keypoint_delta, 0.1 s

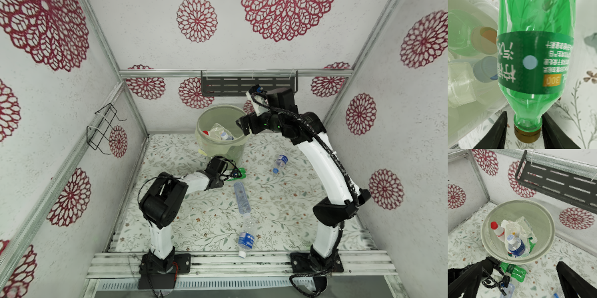R 91 464 534, -48 50 72, 83 0 56, 93. L -38 855 516, 13 81 58, 16 56 -81, 41. Camera 892, 0 77 64, 100 1 0

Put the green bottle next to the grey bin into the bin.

R498501497496502496502503502 L498504498499498502501503495
